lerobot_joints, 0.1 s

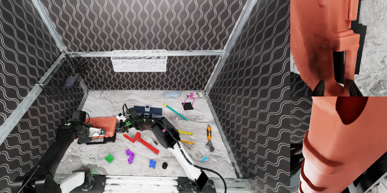R joints 45 146 98 15 -61 61, 305 207 54, -34 91 -25, 7 -24 -97, 0. L joints 4 67 50 -53 -1 91, 247 329 127, 32 4 -95, -94 -6 -33, 38. Camera -82 -44 870, 66 4 -75, 3 -100 -3
{"right_j1.pos": 45.0, "right_j2.pos": 145.6, "right_j3.pos": 97.9, "right_j4.pos": 15.2, "right_j5.pos": -61.4, "right_j6.pos": 61.3, "right_grip.pos": 0, "left_j1.pos": 4.5, "left_j2.pos": 67.1, "left_j3.pos": 49.6, "left_j4.pos": -52.9, "left_j5.pos": -0.5, "left_j6.pos": 91.2, "left_grip.pos": 40}

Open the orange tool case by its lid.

{"right_j1.pos": 44.9, "right_j2.pos": 145.4, "right_j3.pos": 98.0, "right_j4.pos": 15.4, "right_j5.pos": -61.6, "right_j6.pos": 61.2, "right_grip.pos": 0, "left_j1.pos": 5.8, "left_j2.pos": 54.9, "left_j3.pos": 37.6, "left_j4.pos": -41.2, "left_j5.pos": 1.5, "left_j6.pos": 92.1, "left_grip.pos": 41}
